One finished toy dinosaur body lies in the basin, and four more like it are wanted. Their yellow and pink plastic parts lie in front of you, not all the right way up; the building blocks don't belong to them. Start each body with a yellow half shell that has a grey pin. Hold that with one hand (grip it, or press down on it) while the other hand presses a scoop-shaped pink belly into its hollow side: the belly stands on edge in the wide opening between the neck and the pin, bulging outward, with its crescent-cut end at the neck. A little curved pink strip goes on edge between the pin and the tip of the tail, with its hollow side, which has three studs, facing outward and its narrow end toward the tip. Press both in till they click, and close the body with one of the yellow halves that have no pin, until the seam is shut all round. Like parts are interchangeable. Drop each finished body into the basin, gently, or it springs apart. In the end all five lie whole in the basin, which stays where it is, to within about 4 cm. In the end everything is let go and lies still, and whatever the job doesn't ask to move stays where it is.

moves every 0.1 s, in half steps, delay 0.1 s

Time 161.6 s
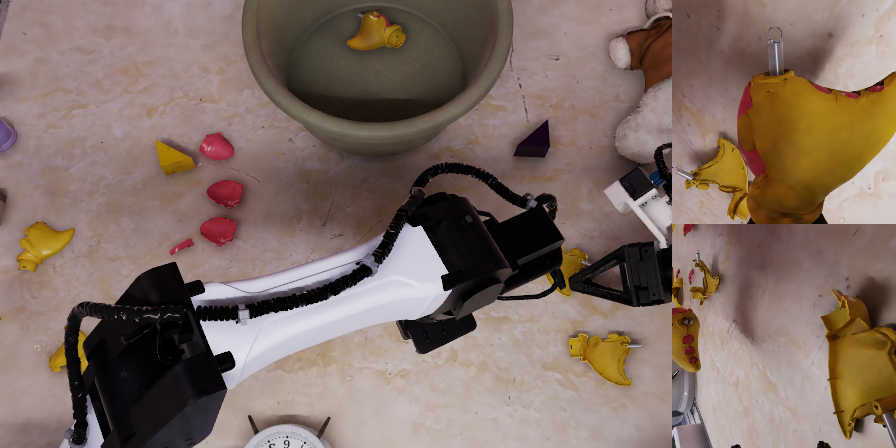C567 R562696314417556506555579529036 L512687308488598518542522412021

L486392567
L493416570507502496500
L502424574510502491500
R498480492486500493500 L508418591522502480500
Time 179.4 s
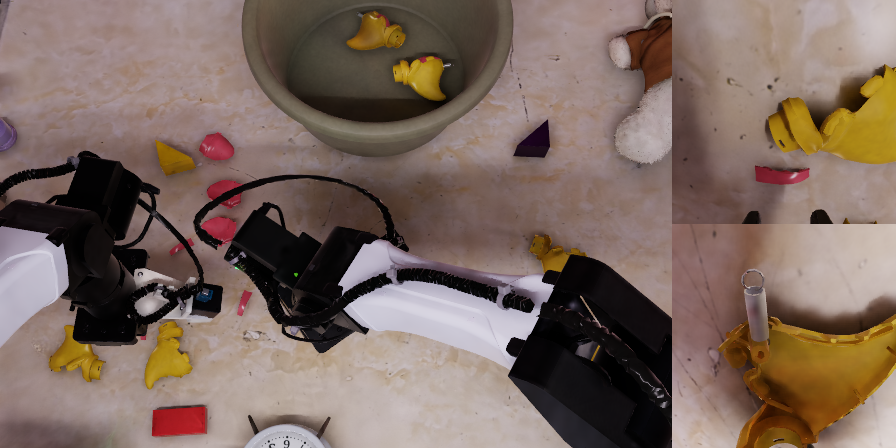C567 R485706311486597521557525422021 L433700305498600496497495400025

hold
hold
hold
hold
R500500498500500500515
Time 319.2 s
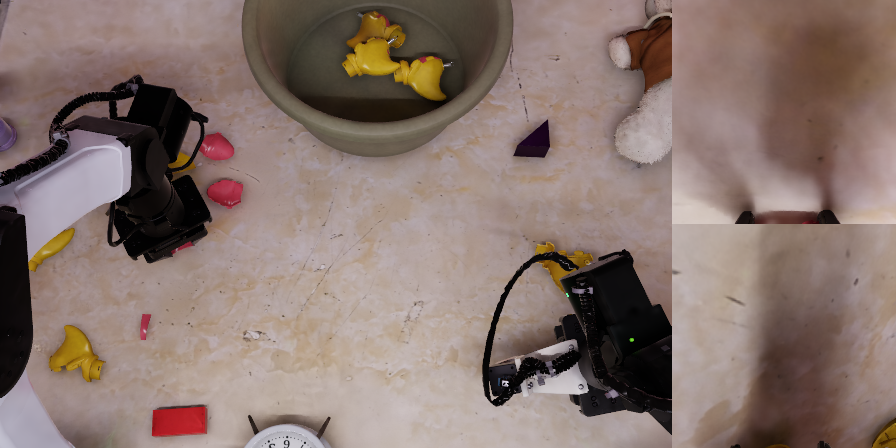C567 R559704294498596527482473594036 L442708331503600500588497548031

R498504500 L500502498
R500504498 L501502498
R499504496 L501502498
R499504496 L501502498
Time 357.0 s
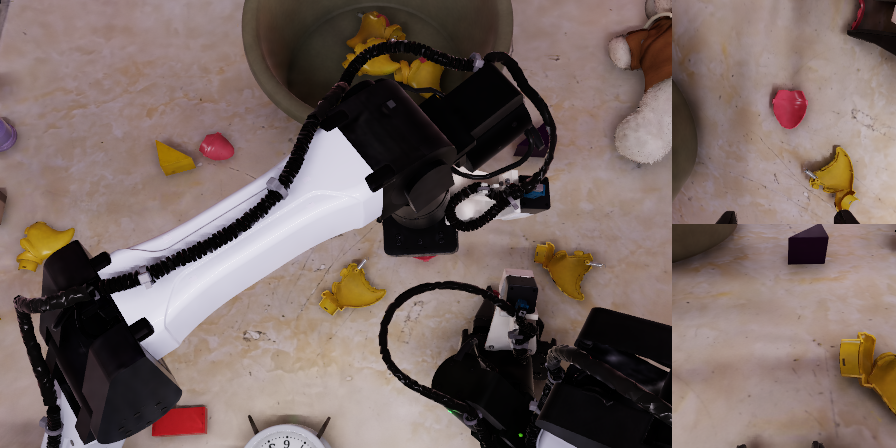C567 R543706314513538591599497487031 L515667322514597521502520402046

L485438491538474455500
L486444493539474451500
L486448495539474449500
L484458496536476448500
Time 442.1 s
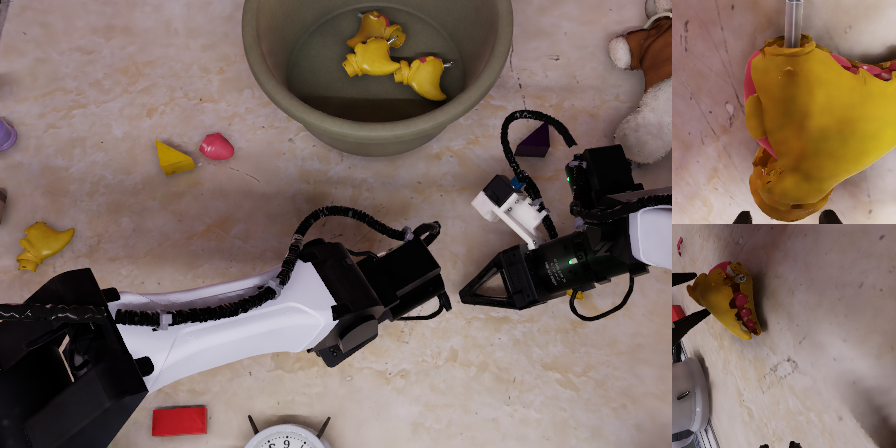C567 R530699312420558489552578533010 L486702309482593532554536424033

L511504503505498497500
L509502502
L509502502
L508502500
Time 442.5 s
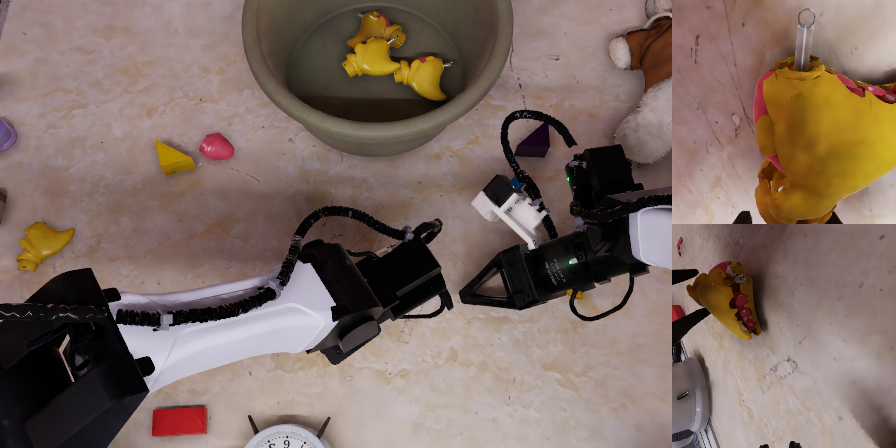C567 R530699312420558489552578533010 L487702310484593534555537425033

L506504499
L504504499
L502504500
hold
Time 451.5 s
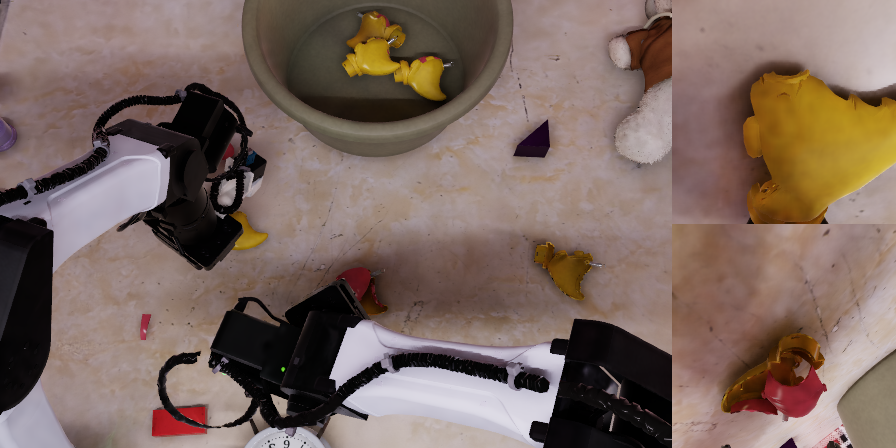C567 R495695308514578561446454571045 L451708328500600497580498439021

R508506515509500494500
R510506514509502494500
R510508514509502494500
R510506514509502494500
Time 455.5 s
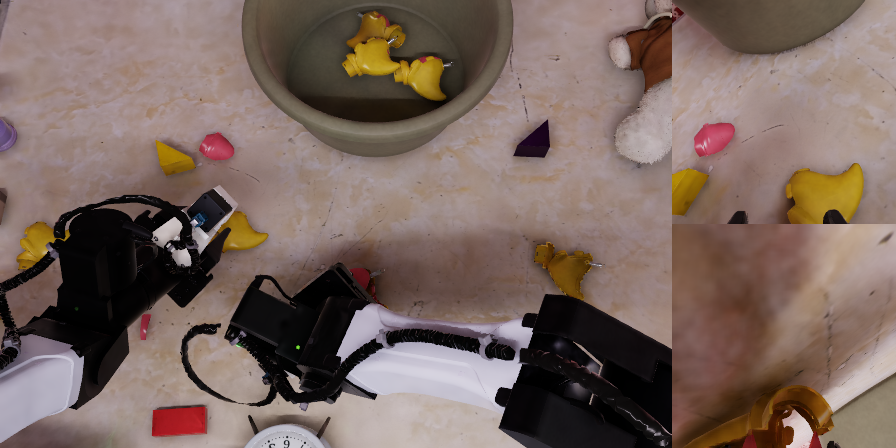C567 R496703316513575565435457563045 L456691333544554572567534433037

L511480510509504496500
L510484508507504496500
L508486506506504499500
L505490505
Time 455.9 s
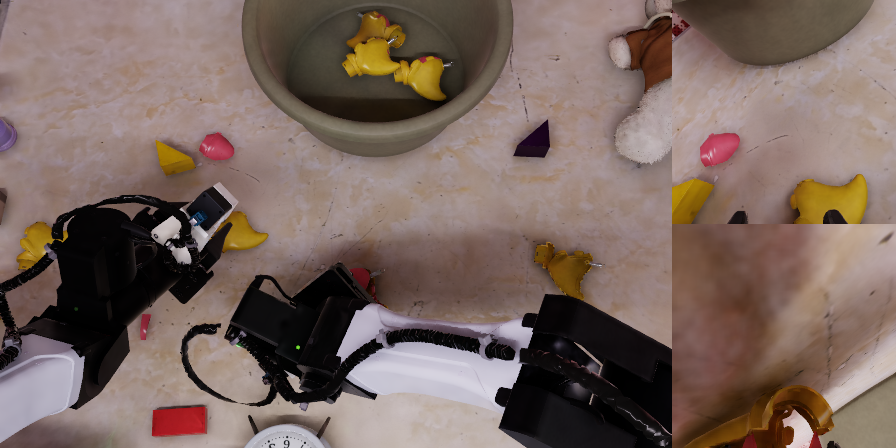C567 R496703316513575565435457563045 L457689334546551573566535434037

L505494503
L503496503
L503496503
L500496502
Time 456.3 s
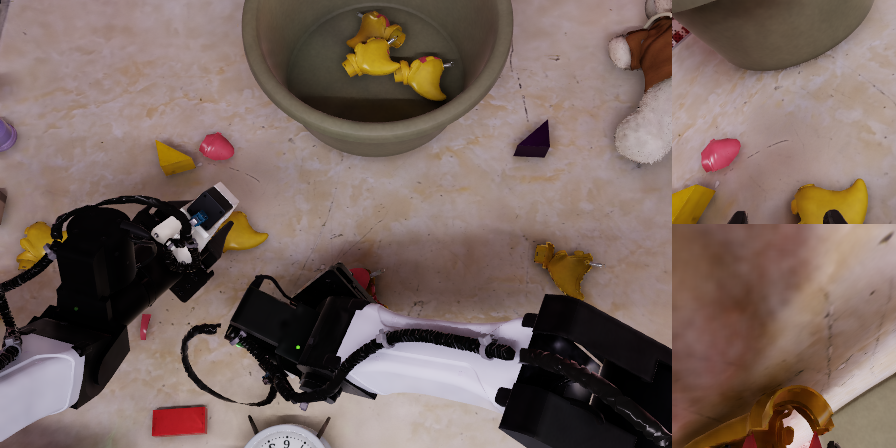C567 R496703316513575565435457563045 L457689334547550573566535434037

L500496502
L499496502
L500496502
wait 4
R500500500502500500495
R500500500502500500495
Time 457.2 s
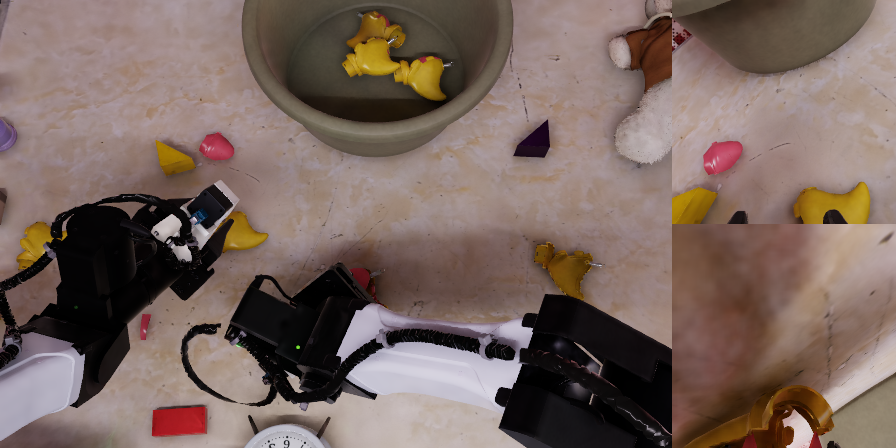C567 R496703316513575565435457563044 L457688334547550573566536434037

R500500500502500500495
R498498500502500500495
R498498500502500500495
R498498500500500500495
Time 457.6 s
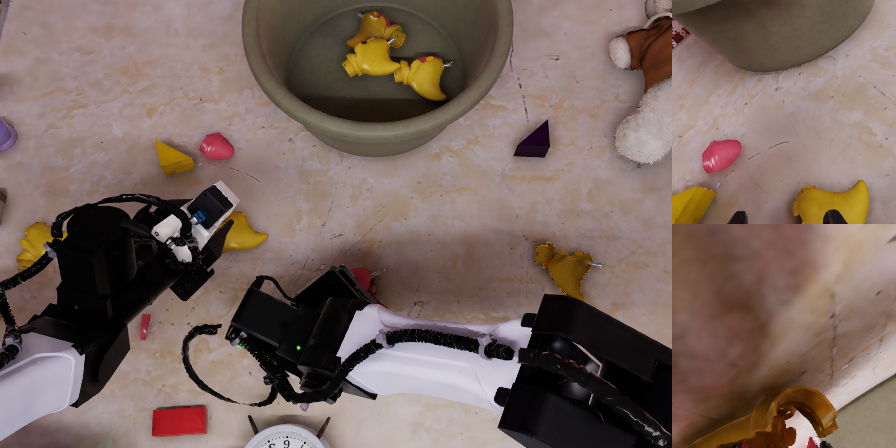C567 R496704316513575565435457563037 L457688334547550573566535433037

R498498500500500500495
R498498500500500502495
R498498500500500502495
R498498500500500502508
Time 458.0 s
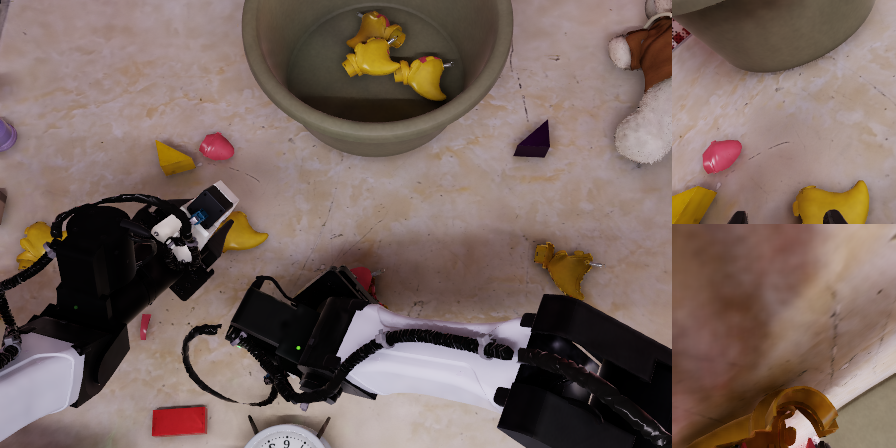C567 R496704316513575565435457563036 L457688334547550573566535434037

hold
hold
hold
R509494494499500496505
R517490487496500491500
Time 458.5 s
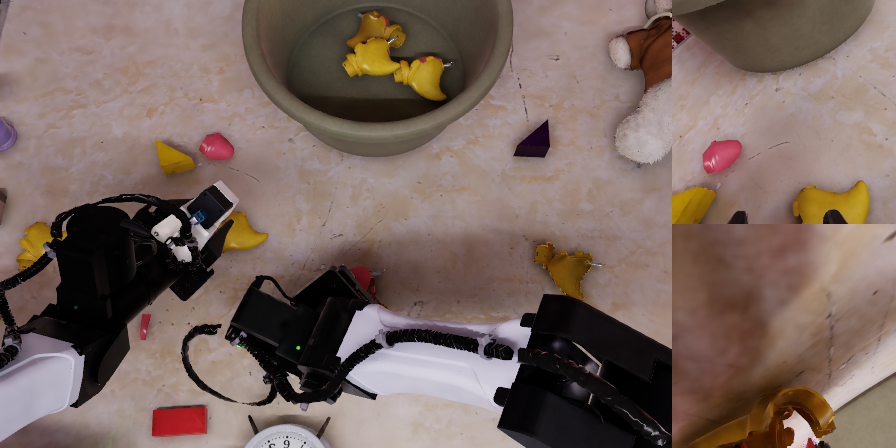C567 R496704316513575565435456563036 L457688334547550573566535434037

R500466494504506509500
R481440505515510527500
R489424505524528556500
R505414503532544579500
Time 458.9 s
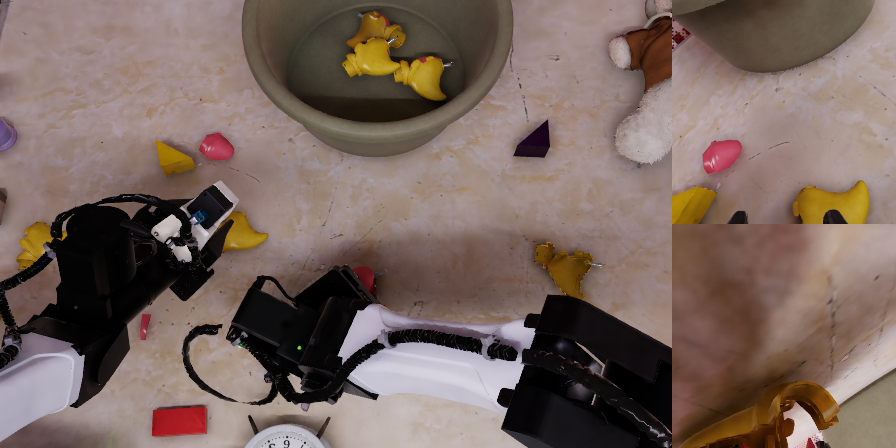C567 R497702316513574566439453564036 L457688334547550573566535434037

R523422502536554592500
R529432507535560598500
R528442514533560599500
R528446520532558601500
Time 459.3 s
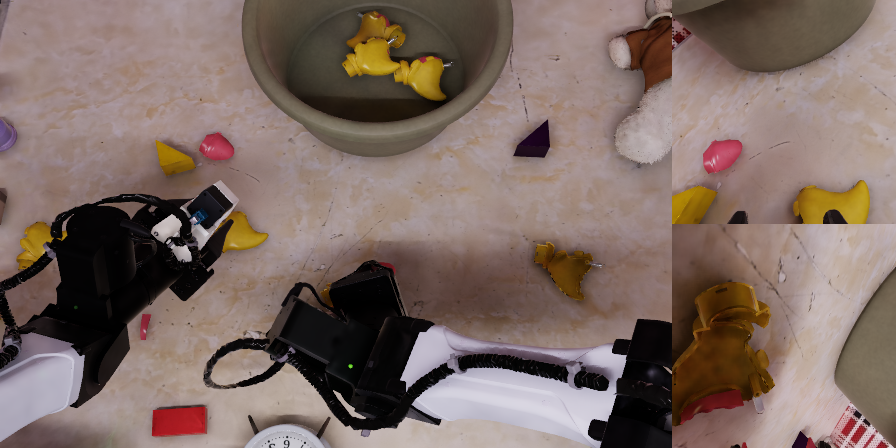C567 R504694315505566575476428565036 L457688334546550573566535434037

R529448524532556601500
R531448525532554601500
R530450528531552599500
R528450528531548597500
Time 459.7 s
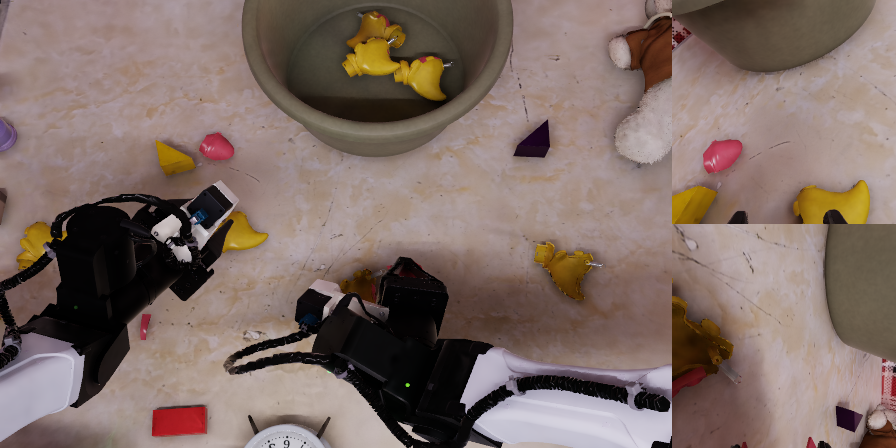C567 R512692316500558582522420556036 L457688334546550573566536434037

R526452529528544596500
R525452527530542594500
R525452525529538592500 L523500478500512500500
R523454525529536590500 L546502455500526498500
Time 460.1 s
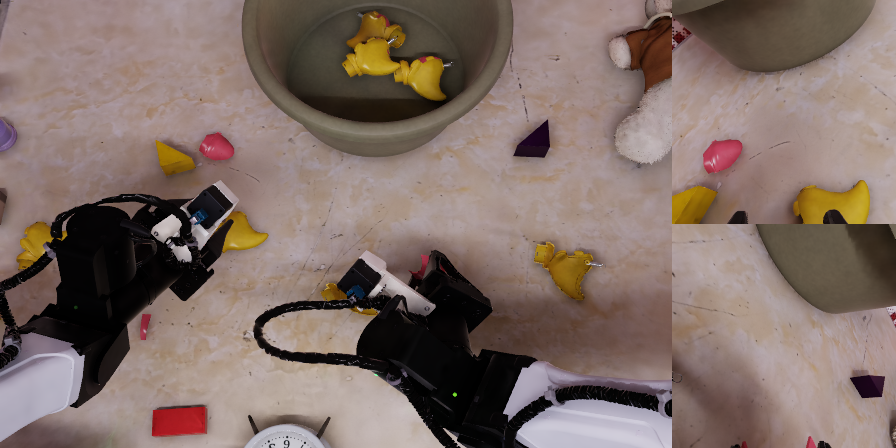C567 R519691318499549587560430540036 L457688334547550573566536434037

R523456525528534586500 L577496431505538497500
R521456526527532584500 L596498414507544496500
R518458522528528580500 L609500409509546494500
R519462520528526578500 L609494419514544490500
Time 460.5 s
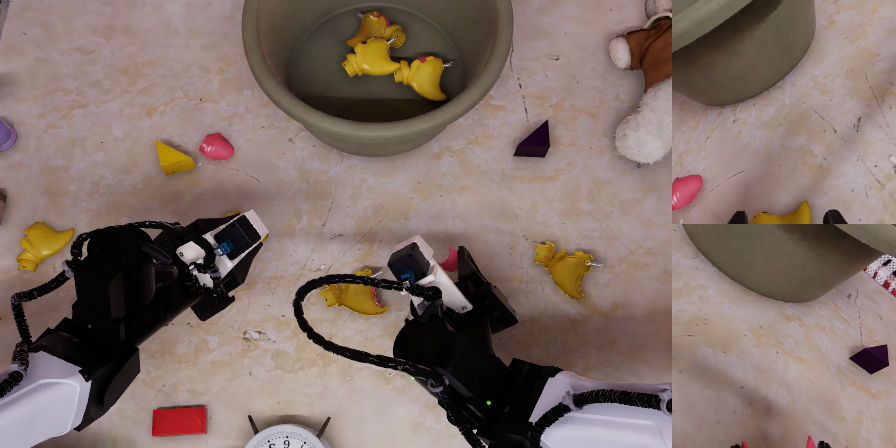C567 R525690320499540591584451523036 L469686325560547565553538424037

R519468520526524572500 L592512438508536492500
R519474518523522568500 L573534453503526495500
R517474518522520564500 L543556473494514501500
R515476517522520563500 L523562484491506504500
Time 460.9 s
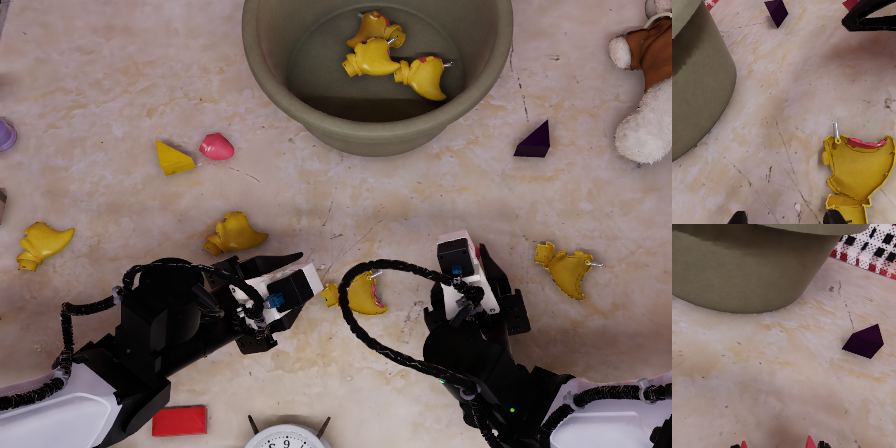C567 R530690321500533594596474509036 L484689315573545552537539415037

R512480514521516559500 L508548492491502504500
R509486512519514553500 L502536493492500502500
R511498510514510540500 L503518495
R515510511511508526500 L503512495
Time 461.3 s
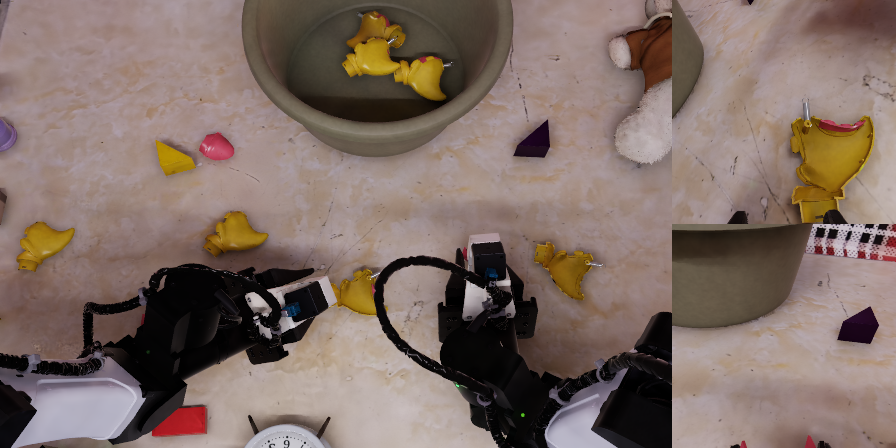C567 R534693322501528596600492501036 L486697313572550549534536413037

R512518507506506515500 L501508496
R505526503504504509500 L499506496
R497514503504500509500 L499508494
R497508503504500509500 L499510494
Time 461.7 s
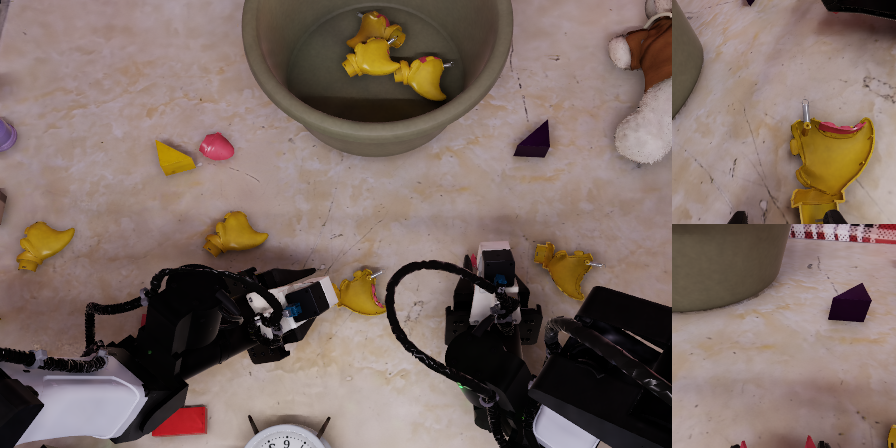C567 R537700322504530595600492498036 L486697314572549549534537413037

R495492505505502511500 L499510494
R493488506505500511500 L499510494
R493486506505500511500 L499506494
R493486506505500511500 L499502496
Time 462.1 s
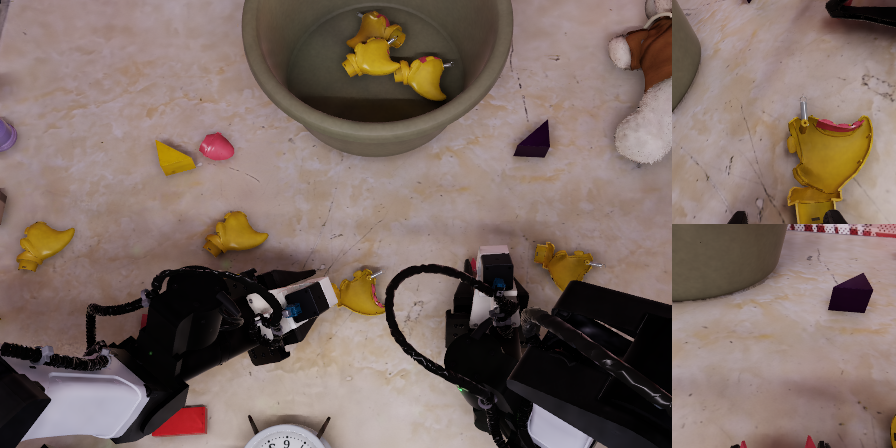C567 R537701322504530595600492498036 L486698313572549548534535413037

R493486506505500511500
R493486506505500511500
R493488506504500509500
R495490503504500507500
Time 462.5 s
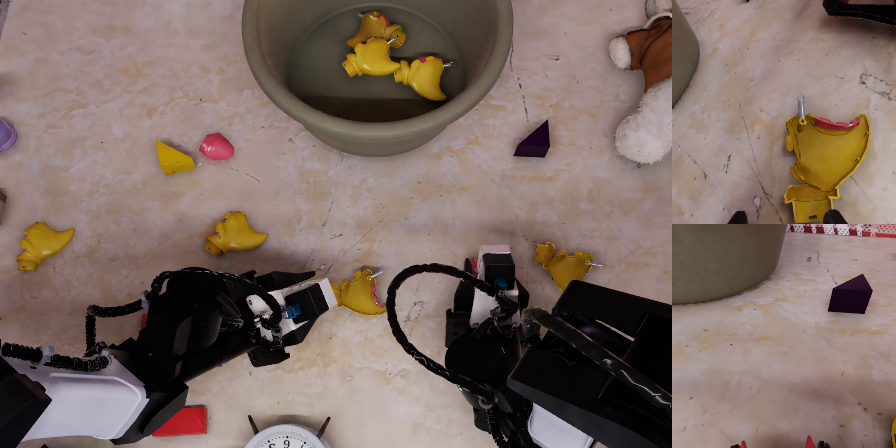C567 R537701322504529596600494498036 L486698313572550548534535413037

R495492503
R497494503
R496496501
R496498501
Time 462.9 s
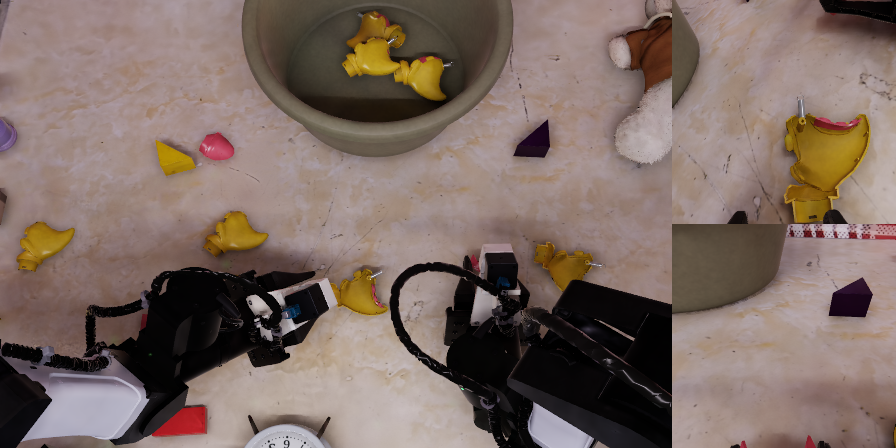C567 R536700322504528596600496497036 L486698313572550548534535413037

R496498501
R496498501
hold
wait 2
R500500500500500500516 L494510493495500505500
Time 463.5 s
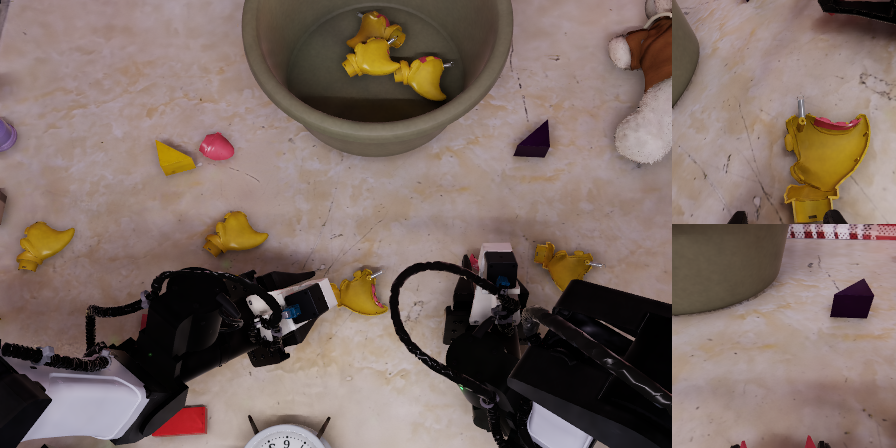C567 R536700323503528596600497497036 L486698313572550548534535413037

R500500500500500500516 L488522486488500511500
R508508492491500488510 L487516483487500514500
R517514485482498476500 L487510483485500514500
R515500486482498478500 L491490488488500509500
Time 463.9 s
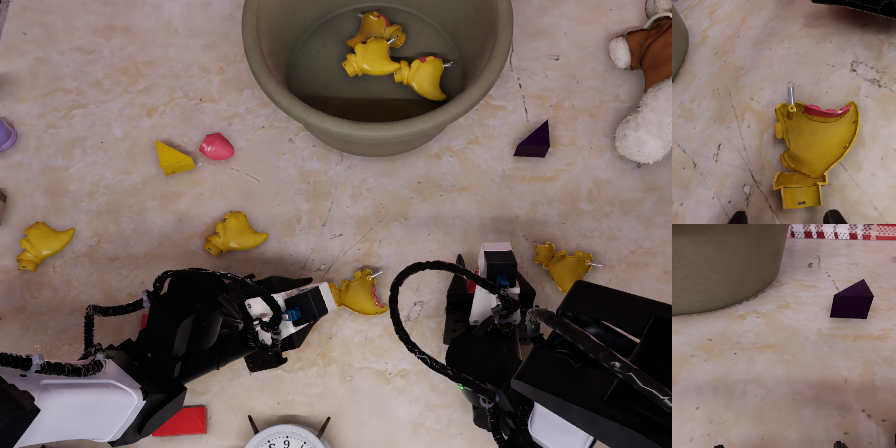C567 R536699323504529596600496497051 L485699311571554546533533411037

R513492486483496482500 L492478492492500508500
R511498485481496482500 L503414514514500488500
R513504484479496483500 L513360534536498472500
R511512485477494481500 L512404532531498476500
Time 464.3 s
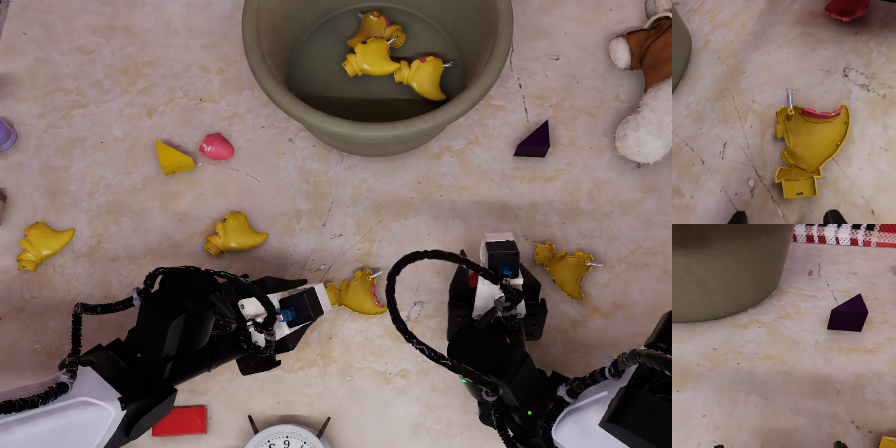C567 R536693322503532595600493499051 L484692310571552547533534412037

R511514487475494482500 L510472524517498487500
R509516487475494484500 L508532516502500500500
R511514487473496484500 L505554511497500503500
R511516485473496484500 L506546509499500502500
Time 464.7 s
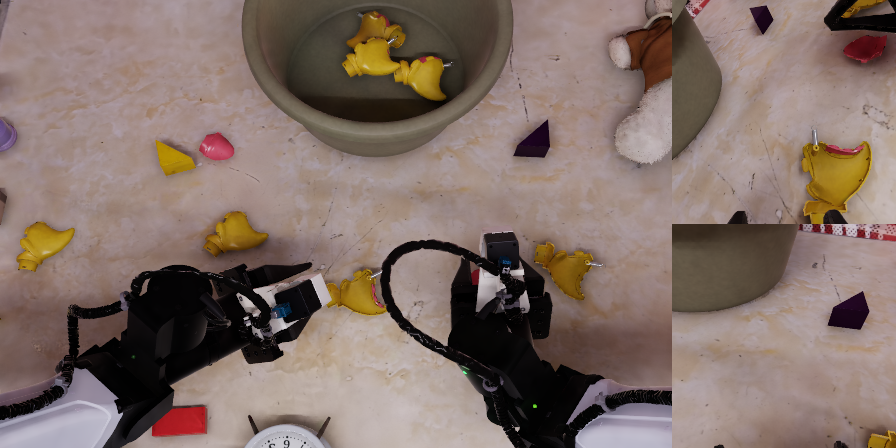C567 R536691321501539592599490503051 L486690312574546550535537414037

R511514485471496485500 L506536509499500502500
R512516483469496485500 L506522507
R512516483470496487500 L504516507500500500500
R512516481468496487500 L502506508
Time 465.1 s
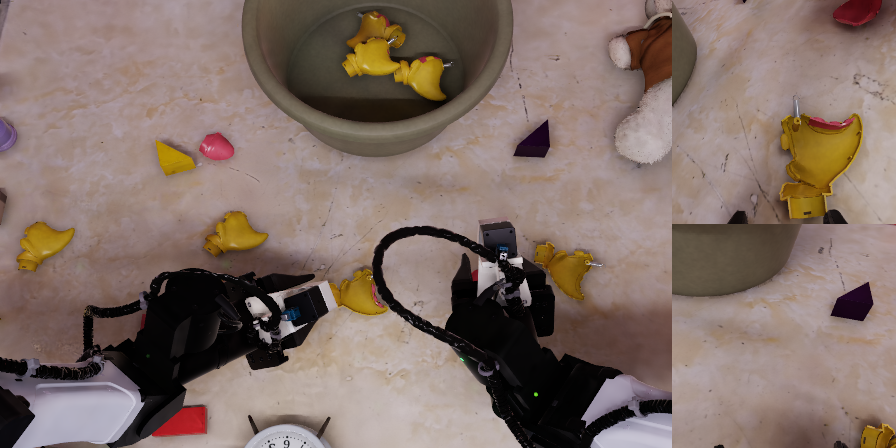C567 R536690320500548588599487507051 L486698312572551547533534412037

R511518479466496488500 L502498508
R511516477464496488500 L504494507
R510516475462496489500 L503496505
R512516472458496488500 L504496507
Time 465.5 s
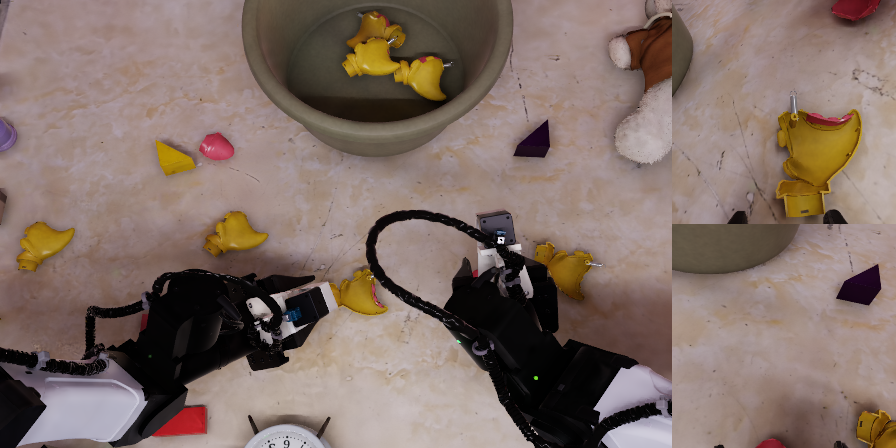C567 R536689318499559581598486511051 L486698312572551547533534412037

R511518470456498488500 L502496508
R513518468452498491500 L503496505
R512520464451500492500 L503496503
R513520462444502491500 L503496503
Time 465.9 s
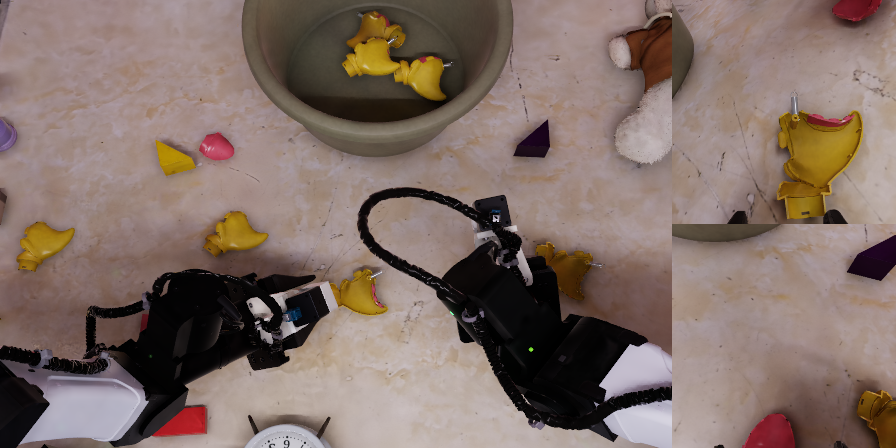C567 R536688317499572569598487514051 L486698312572550547533534412037

R510524458440502492500 L503496503
R511528454436504493500 L503498503
R513530447432506492500 L503496503
R511530444427508496500 L502498501
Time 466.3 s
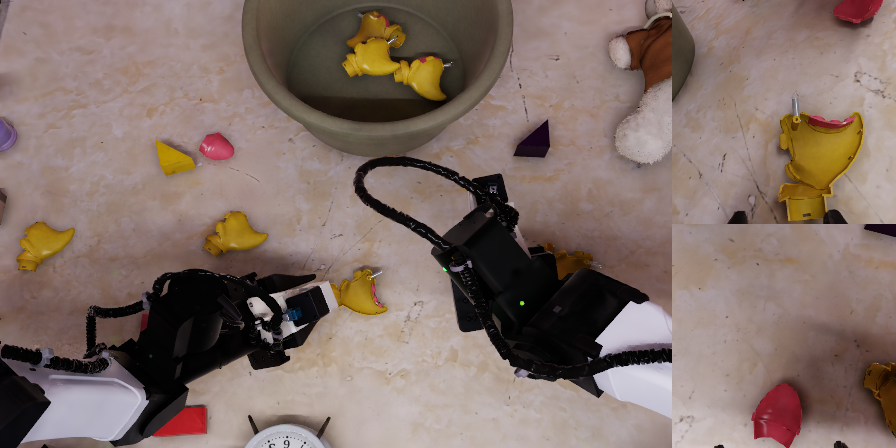C567 R535687315499586551599492515051 L486698312572550548534535412037

R508528442423512497500
R498528461428516502500
R488526478434518506500
R492544500445520503500
